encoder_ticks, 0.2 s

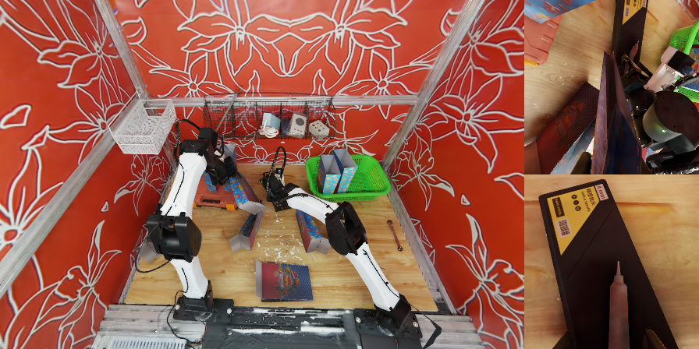R joints 45 144 121 -34 29 35, 486 59 55, 68 -1 -73, -1 -100 0, 51. L joints -3 103 111 -79 25 -31, 384 222 262, 30 -44 -85, 34 -78 53, 28. Camera -151 72 881, 67 6 -74, 7 -100 -2
2557,3682,3425,1666,2374,2451,51,2019,3215,3311,1153,2333,1693,28

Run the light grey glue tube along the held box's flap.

2550,3687,3400,1699,2365,2440,50,2019,3215,3311,1153,2333,1693,24
